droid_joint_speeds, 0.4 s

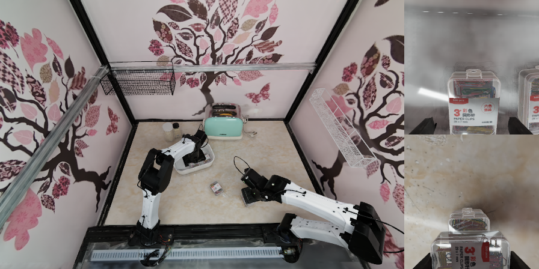R joints 48 63 40 -53 10 33, 160 -171 85, 29 5 -96, 24 -97 2, 68. L joints -29 118 88 -53 -5 -50, 368 113 48, 15 3 -99, 35 -94 2, 70. Camera -128 62 886, 65 0 -76, -2 -100 -1

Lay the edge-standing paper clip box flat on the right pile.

[-0.01, 0.03, 0.00, -0.02, -0.01, -0.02, 0.39, 0.00, 0.01, -0.04, 0.03, 0.00, 0.00, 0.25]
